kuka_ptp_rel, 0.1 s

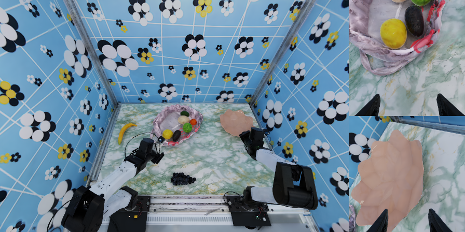R joints -9 78 31 9 8 49, 360 -386 96, 75 -26 -61, -63 -56 -54, 52. L joints -25 61 26 -10 0 18, 270 178 92, 63 -30 -72, -60 -77 -21, 75. Camera -123 72 888, 64 0 -77, 0 -100 -1

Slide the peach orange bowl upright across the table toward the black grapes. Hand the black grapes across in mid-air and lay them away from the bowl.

R: PTP_REL {A1 -1.25, A2 0.27, A3 1.28, A4 -2.49, A5 -1.17, A6 2.94}
R: GRIP(51.6)
L: PTP_REL {A1 -3.21, A2 0.67, A3 1.86, A4 -3.34, A5 -0.86, A6 -0.13}
L: GRIP(73.8)
